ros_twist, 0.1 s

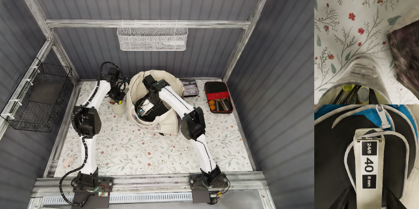R 420 -1 125, 19 22 -96, 65 71 29, 49. L 489 190 115, 23 -13 -97, -67 -74 -6, 11. Camera -161 -16 970, 57 -3 -82, -3 -100 1

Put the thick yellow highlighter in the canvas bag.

right_twist: {linear: {x: -0.011, y: -0.004, z: 0.036}, angular: {x: 0.00, y: 0.00, z: 0.00}}
right_gripper: {position: 0.050}
left_twist: {linear: {x: 0.000, y: 0.000, z: 0.000}, angular: {x: 0.00, y: 0.00, z: 0.00}}
left_gripper: {position: 0.000}
